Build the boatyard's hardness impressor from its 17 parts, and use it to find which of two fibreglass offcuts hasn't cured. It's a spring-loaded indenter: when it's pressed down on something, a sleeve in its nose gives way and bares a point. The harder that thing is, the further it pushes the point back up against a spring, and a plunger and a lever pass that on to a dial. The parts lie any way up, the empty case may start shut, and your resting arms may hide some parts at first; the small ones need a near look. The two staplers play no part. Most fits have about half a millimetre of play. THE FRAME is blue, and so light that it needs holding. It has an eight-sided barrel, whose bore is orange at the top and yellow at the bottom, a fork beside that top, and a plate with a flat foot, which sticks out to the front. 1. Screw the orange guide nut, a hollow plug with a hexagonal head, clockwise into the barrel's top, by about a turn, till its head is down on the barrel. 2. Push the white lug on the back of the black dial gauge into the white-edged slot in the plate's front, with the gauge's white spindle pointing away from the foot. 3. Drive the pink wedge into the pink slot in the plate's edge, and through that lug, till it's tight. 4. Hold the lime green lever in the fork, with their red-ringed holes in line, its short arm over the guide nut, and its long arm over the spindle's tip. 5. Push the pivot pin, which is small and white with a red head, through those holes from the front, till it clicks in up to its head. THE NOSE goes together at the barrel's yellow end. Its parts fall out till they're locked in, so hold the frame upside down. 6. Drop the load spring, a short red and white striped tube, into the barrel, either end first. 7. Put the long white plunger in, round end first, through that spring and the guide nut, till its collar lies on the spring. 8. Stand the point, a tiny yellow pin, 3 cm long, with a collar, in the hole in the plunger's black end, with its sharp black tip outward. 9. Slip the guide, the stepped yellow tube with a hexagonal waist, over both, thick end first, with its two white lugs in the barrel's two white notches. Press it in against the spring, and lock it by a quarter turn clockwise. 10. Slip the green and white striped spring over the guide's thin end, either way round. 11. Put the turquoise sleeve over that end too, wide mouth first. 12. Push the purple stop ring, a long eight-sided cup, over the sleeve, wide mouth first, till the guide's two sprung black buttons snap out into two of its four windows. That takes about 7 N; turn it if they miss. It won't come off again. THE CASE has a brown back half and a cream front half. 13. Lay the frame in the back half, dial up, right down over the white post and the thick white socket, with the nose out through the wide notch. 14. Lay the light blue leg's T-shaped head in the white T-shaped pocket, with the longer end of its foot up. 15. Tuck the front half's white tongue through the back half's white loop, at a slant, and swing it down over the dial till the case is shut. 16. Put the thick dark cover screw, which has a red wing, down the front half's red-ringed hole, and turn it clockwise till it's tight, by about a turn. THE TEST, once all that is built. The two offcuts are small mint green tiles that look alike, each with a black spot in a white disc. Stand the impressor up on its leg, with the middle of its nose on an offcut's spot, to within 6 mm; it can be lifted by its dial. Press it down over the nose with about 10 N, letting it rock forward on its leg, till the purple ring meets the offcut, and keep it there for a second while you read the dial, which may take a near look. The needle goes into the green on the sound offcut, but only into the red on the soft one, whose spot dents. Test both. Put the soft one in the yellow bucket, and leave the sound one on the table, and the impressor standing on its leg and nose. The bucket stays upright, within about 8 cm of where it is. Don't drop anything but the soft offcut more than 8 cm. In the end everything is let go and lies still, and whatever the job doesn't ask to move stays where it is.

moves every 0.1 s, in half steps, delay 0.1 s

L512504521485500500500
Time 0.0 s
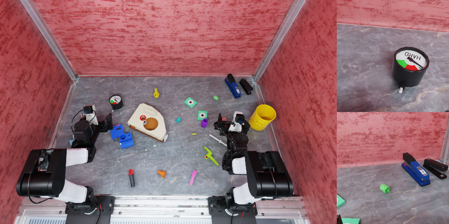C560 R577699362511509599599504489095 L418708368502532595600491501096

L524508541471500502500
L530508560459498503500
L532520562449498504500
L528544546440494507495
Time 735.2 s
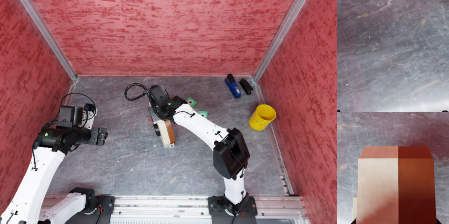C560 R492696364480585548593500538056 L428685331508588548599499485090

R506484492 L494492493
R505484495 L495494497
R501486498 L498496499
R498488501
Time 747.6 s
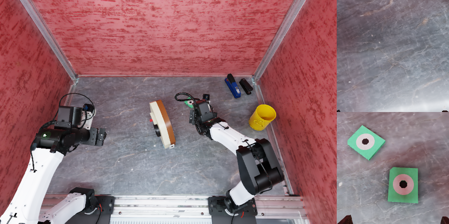C560 R545713370509573568599499488076 L427684330507588548599500486090

R515546516
R516546512
R513542509
R512540507
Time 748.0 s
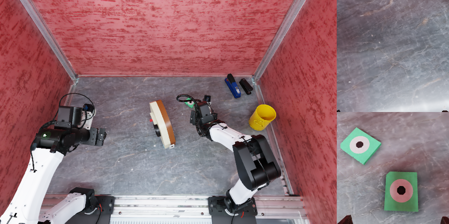C560 R547717373510571570599500486076 L427684330507588548599500486090

R511540503499500498500
R511542501
R511544501
R511540501
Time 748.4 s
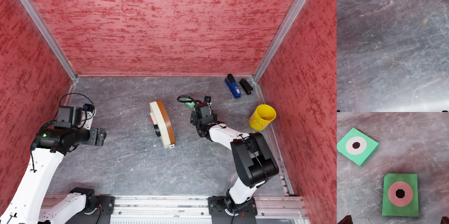C560 R547720374510570570599501486076 L427684330507588548599500486090

R512534499
R510528497
R510526497
R509526495
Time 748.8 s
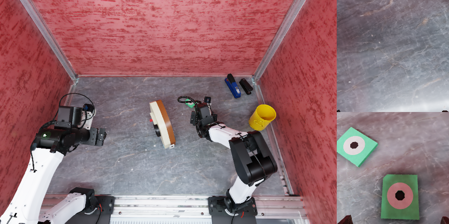C560 R548721374510570571599501485076 L427684330507588548599500486090

R509526495
R509524493
R503516497
R500506500
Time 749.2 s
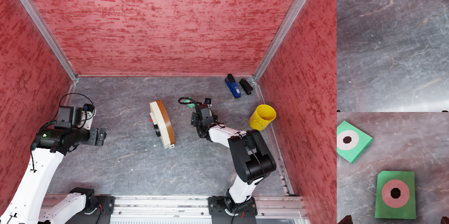C560 R549724374511571570599499485076 L427684330507588548599500486090

hold
hold
hold
hold
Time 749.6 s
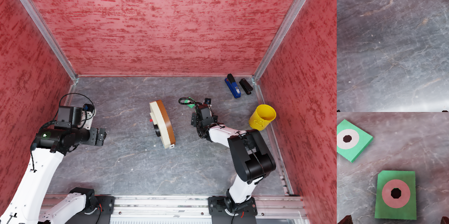C560 R549724374510571570599499486076 L427684330507588548599500486090

R503514510500504500500
R504526520
R505530526
R504518530
R498500538507502502500
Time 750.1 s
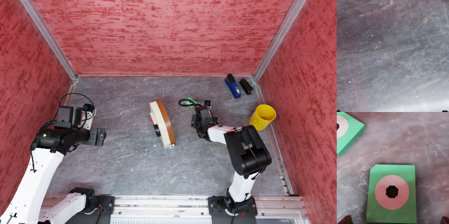C560 R550731374512573567599497485076 L427684330507588548599500486090

R495490539509502504500
R493492535507500504500
R495492526507500502500
R497494526
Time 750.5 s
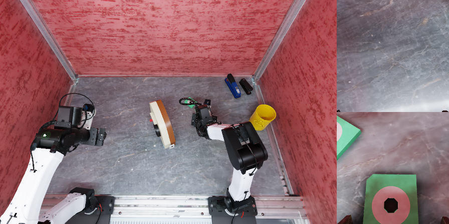C560 R551733377512573568599498484076 L427684330507588548599500486090

R495496526
R496496528
R496496524
R498496515
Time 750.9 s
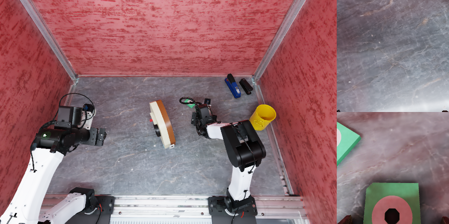C560 R551733380512571569599499484076 L427684330507588548599500486090

R497496511
R496496509
R496496509
R496496507
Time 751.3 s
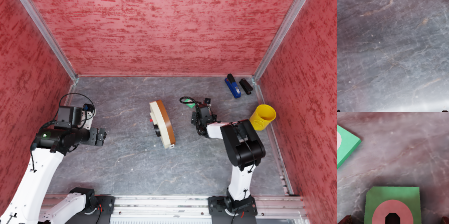C560 R551733381512571569599499484076 L427684330507588548599500486090

R498496507
R499496502
hold
hold
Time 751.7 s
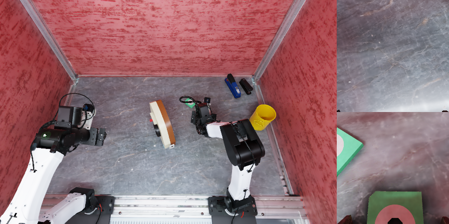C560 R550733382512571570599500484076 L427684330507588548599500486090

hold
hold
hold
hold
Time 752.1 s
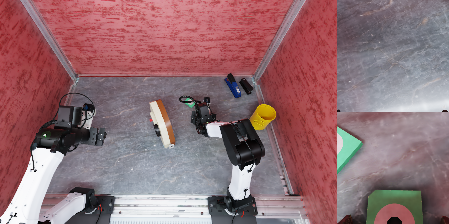C560 R550733381512571569599499484076 L427684330507588548599500486090

hold
R501498502500500500460
R501498502500500500460
R500498500500500500460
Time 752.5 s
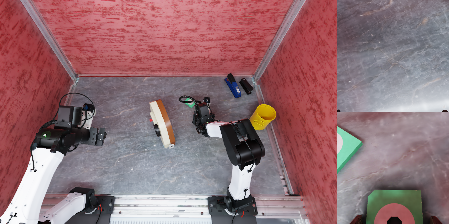C560 R550733382512571569599499484053 L427684330507588548599500486090

R499500498500500500460
R500500500500500500460
R500500500500500500460
hold
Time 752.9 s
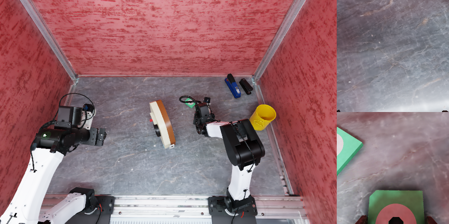C560 R550733382512571569599499484049 L427684330507588548599500486090

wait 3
R500484500
R501470498
R509428502500506500490
R518390505502510499490
R532354510506518500490
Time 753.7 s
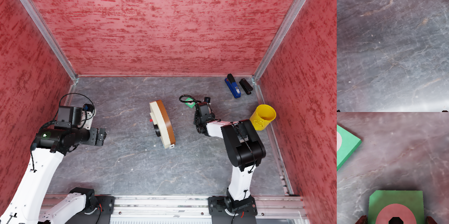C560 R551730381513573567599498484049 L427684330507588548599500486090

R547344505506524498490
R569362487501532498490
R585382470496538495490
R595420460495542495490
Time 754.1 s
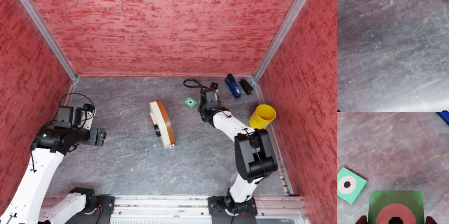C560 R556706385518569570597500475049 L427684330507588548599500486090

R599444461496546495490
R586466467498540494490
R587474471500542494490
R591472476507544494490
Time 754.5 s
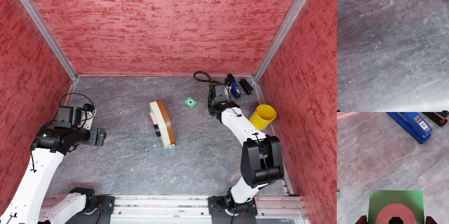C560 R569699381533571563590497457049 L427684330507588548599500486090

R578468482509540495490
R583466485513542494490
R585464484512544492490
R575466487512538492490
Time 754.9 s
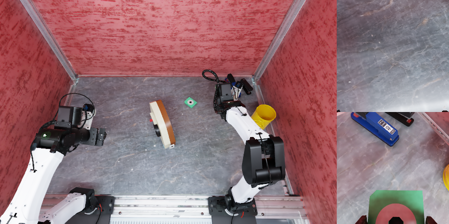C560 R581699378545570556581495441049 L427684330507588548599500486090

R582466487512540492490
R587470484512542490490
R577474486510538491490
R583476485509542489490
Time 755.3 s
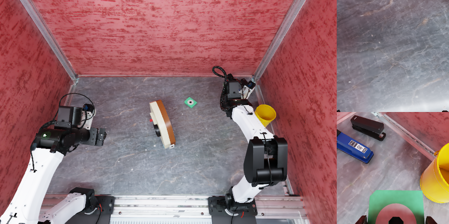C560 R593695377556566550568497427049 L427684330507588548599500486090

R585482484507542490490
R576486482505538490490
R583488478507540488490
R583488476507542488490
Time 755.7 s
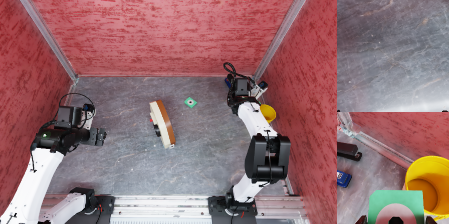C560 R605693375567562542554498416049 L427684330507588548599500486090

R575488479507538488490
R571496480507536488490
R559502481505530488490
R554504485505528488490
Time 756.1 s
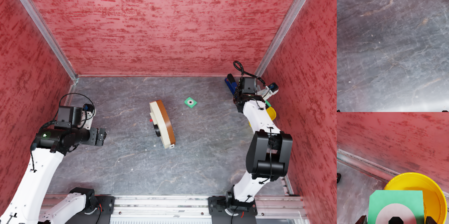C560 R615692373575558531540498408049 L427684330507588548599500486090

R547502489505524490490
R540496493507522490490
R532492495508518491490
R522496498506512492490
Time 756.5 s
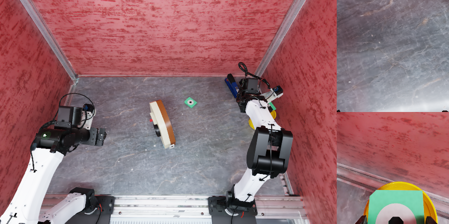C560 R621694371579557524531498405049 L427684330507588548599500486090

R516502499506510492490
R512508499504508493490
R510516497502508493490
R509520493500508494490
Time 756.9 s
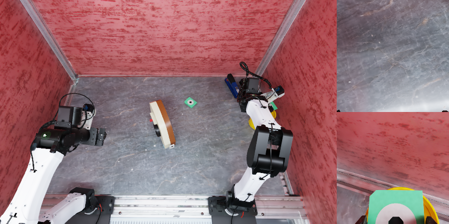C560 R622694372580555524529500404049 L427684330507588548599500486090

R508518491500506494490
R507516490498506494490
R507510490499506496490
R507508490499506496490
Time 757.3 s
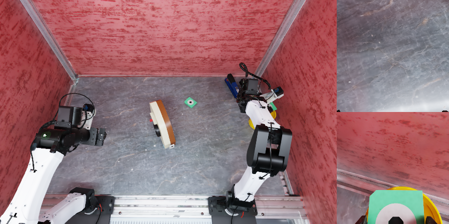C560 R623696372580555524529500404049 L427684330507588548599500486090

R507508490498506494490
R507508490498506494490
R506508492499506496490
R505506495
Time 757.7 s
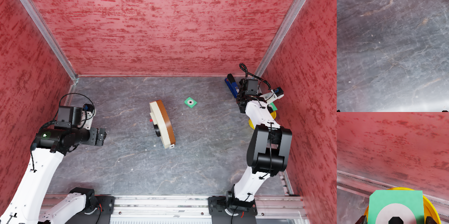C560 R623696371581554523528500404049 L427684330507588548599500486090

R503502497
hold
hold
hold
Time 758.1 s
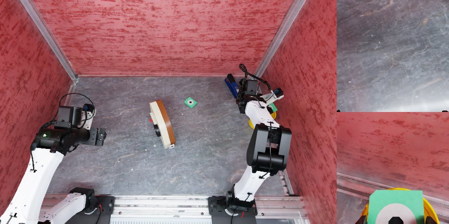C560 R623697371582553522526500403049 L427684330507588548599500486090

hold
R499508498
R501514496
R501518496
R501518498
R500516500
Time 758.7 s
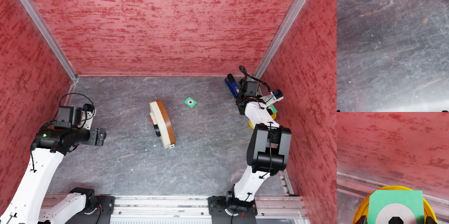C560 R624699370582553521526499403049 L427684330507588548599500486090

R501516502
R501514502
R501508504
R499502504
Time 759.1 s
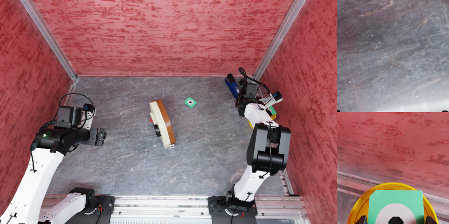C560 R624701369582553521525499403049 L427684330507588548599500486090

hold
hold
hold
hold
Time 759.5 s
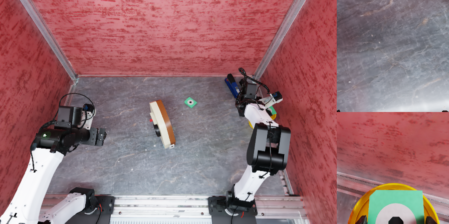C560 R624701370582553521525500403049 L427684330507588548599500486090

hold
hold
R499500498498500501514
R499500496500500500512
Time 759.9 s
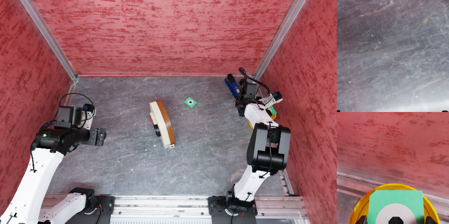C560 R624701370582553521525500403049 L427684330507588548599500486090

R499498496500500500511
hold
R486484496
R474472495
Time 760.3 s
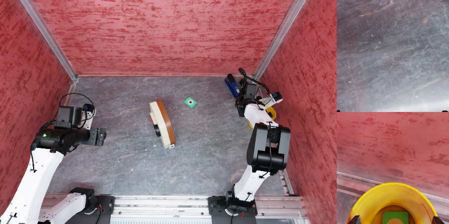C560 R624701370582553521525499403061 L427684330507588548599500486090

R464462491
R458448491
R458432491
R461422488508502498500
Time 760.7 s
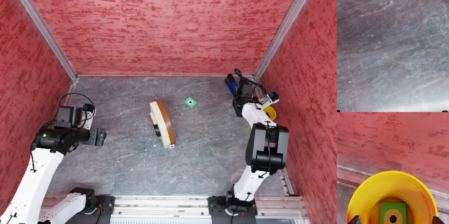C560 R620702369581555520526496404061 L427684330507588548599500486090

R473430487508502498500
R485444490508502498500
R493458490
R496464493
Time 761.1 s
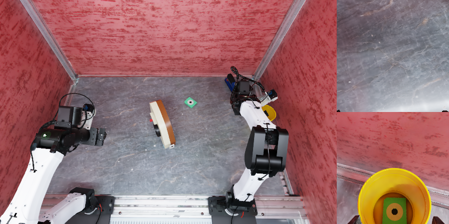C560 R616697368581554520526497403061 L427684330507588548599500486090

R495464495506502498500
R495462497506500498500
R496464499508500498500
R496474501506500498500
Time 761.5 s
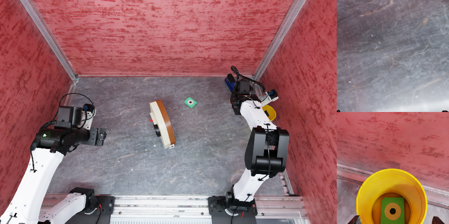C560 R616695367582554520525497403061 L427684330507588548599500486090

R498488501
hold
R500506500
R500506500
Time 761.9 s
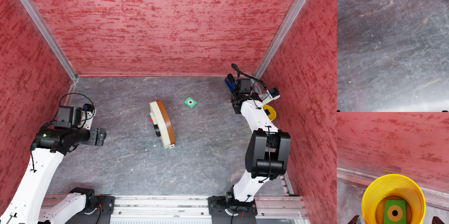C560 R616691367582553521525500403061 L427684330507588548599500486090

R500506500
R501506502
R501506502
R499506502
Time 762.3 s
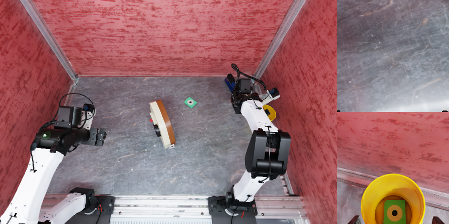C560 R616691367582553521525500403061 L427684330507588548599500486090

R501506502
R500506500
R498506501
R501504502
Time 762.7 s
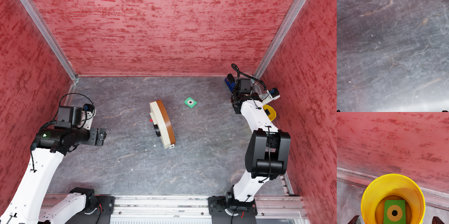C560 R616691367582553521525500403061 L427684330507588548599500486090

R501504502
R500504500
R500504500
R500504500
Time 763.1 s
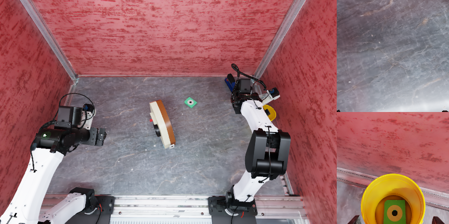C560 R616691367582553521525500403061 L427684330507588548599500486090

R500504500
R500504500
R500504500
R500504500
R500504500
R500504500
done
